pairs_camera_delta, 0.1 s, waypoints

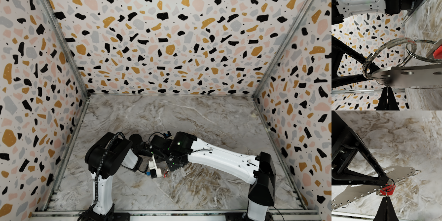R 58 209 758, 10 33 94, 90 -44 5, 2. L 41 202 794, 98 16 -15, 2 60 80, 2. Camera 875, 2 -64 -77

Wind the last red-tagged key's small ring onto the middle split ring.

R: position x=-4 y=-2 z=+3 rotation rx=+0.6 ry=+0.2 rz=+0.2 grip=-2 | L: position x=+0 y=+3 z=+2 rotation rx=-1.3 ry=-0.5 rz=+0.1 grip=-2
